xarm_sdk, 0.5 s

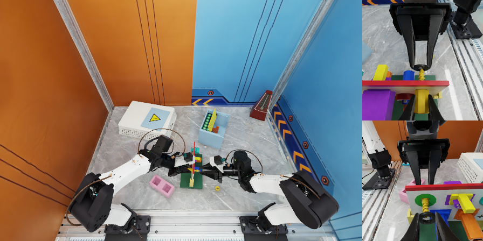R 201 -36 143, 7 98 -17, 100 -7 -1, 24. L 204 30 145, -6 -81 -58, -100 7 0, 18. Camera -127 61 900, 64 0 -77, 0 -100 0
right.set_servo_cartesian([200.6, -36.1, 142.6, -177.1, -80.1, 83.2])
right.set_gripper_position(215)
left.set_servo_cartesian([203.5, 30.0, 144.7, 180.0, -54.7, -94.1])
left.set_gripper_position(164)

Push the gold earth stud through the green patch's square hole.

right.set_servo_cartesian([198.6, -31.2, 142.5, -176.7, -80.1, 83.1])
right.set_gripper_position(0)
left.set_gripper_position(0)
